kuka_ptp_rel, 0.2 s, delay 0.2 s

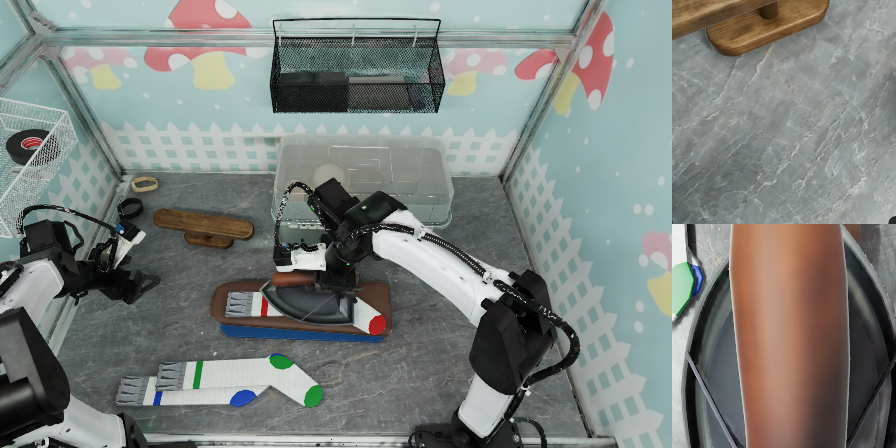R joints 38 99 89 -65 -14 -49, 274 -41 181, 7 35 -93, 100 -5 5, 27. L joints 22 91 59 -36 35 54, 358 349 116, 51 -41 -76, -62 -79 1, 90. Camera -114 -30 871, 61 -6 -79, -7 -100 2

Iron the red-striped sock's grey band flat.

R: PTP_REL {A1 0.02, A2 0.79, A3 -1.25, A4 -0.71, A5 0.59, A6 0.13}
R: GRIP(0.0)
L: GRIP(89.2)
